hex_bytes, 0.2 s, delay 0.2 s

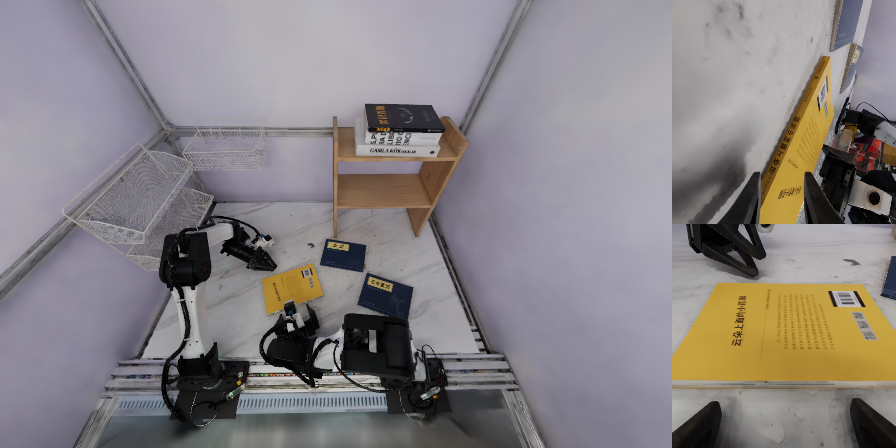R -139 774 229, -30 44 85, 94 -2 34, 89. L -249 764 402, 83 52 -23, 50 -86 -12, 26. Camera 795, 1 77 63, 100 -1 0

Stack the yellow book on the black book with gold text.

80A8138488018027F705C7A68028358087F27F1B7E
